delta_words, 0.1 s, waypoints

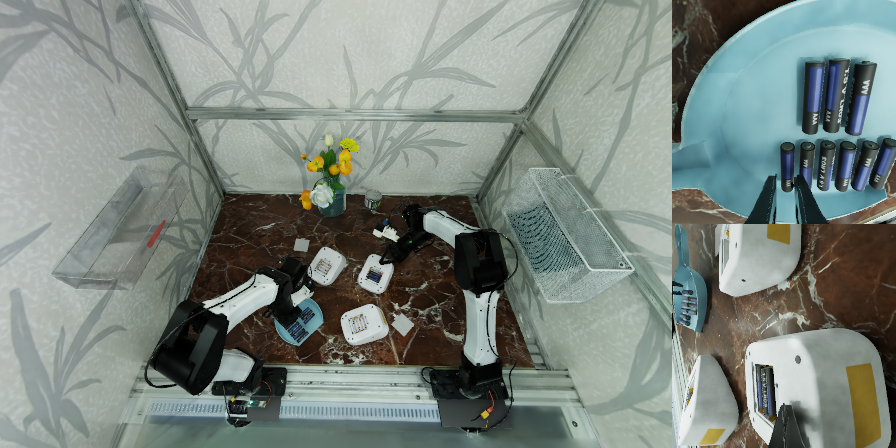R 162 829 494, -67 71 -21, 43 61 67, 0. L -157 858 309, -1 100 -1, 70 0 -72, 14. Camera 892, 0 78 62, 100 0 0

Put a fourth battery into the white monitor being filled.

R right 6 down 13 away 3 tipaway 1 tipright 3 L down 15 tipaway 0 open 1
